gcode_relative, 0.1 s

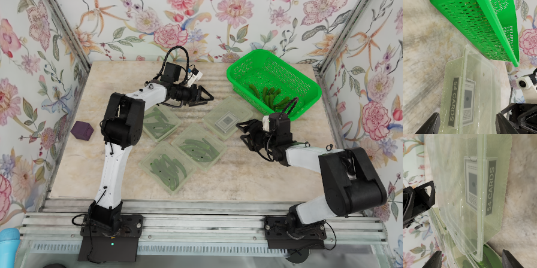R 338 -141 85, 59 60 -53, -39 -36 -85, 58. L 484 -12 89, 6 -90 -42, -34 -42 84, 54. Camera -148 13 885, 51 0 -86, 1 -100 1

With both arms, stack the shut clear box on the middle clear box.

T1 G91 G1 X0.0 Y0.0 Z0.0 A0.0 B0.0 C0.0 S58.2
T2 G91 G1 X0.5 Y-1.5 Z-0.9 A-0.4 B0.3 C0.0 S53.6
